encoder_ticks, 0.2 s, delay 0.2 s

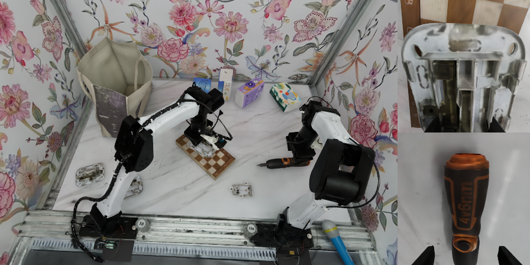R joints -13 97 70 -65 1 69, 280 -370 77, -4 -1 -100, -99 -15 4, 61. L joints -42 130 121 -80 0 80, 324 5 93, 0 1 -100, -84 54 0, 42. Camera -150 -14 859, 55 2 -83, 4 -100 0
1898,3150,2841,1312,2058,2827,61,1565,3531,3423,1133,2053,2963,42

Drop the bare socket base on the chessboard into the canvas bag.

1898,3150,2841,1312,2058,2827,62,1598,3436,3429,1080,2014,2812,0
